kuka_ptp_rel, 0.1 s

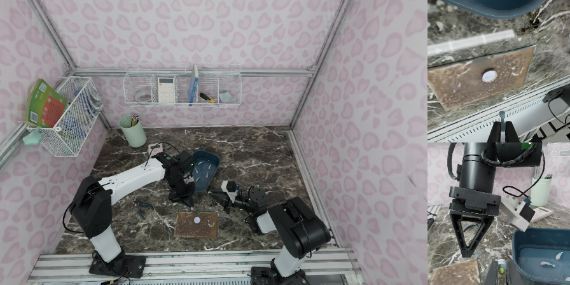R joints 25 97 19 78 -50 2, 254 -38 147, 24 97 0, 97 -24 -4, 10. L joints -36 102 79 -65 29 -38, 217 47 108, -28 -40 -87, 9 -91 40, 7. Camera -91 -70 877, 64 5 -76, 7 -100 0

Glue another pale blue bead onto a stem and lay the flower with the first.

R: PTP_REL {A1 1.16, A2 0.40, A3 0.75, A4 -0.39, A5 1.11, A6 -0.15}
R: GRIP(0.0)
L: PTP_REL {A1 1.30, A2 0.09, A3 0.36, A4 -0.40, A5 0.46, A6 7.35}
L: GRIP(0.0)
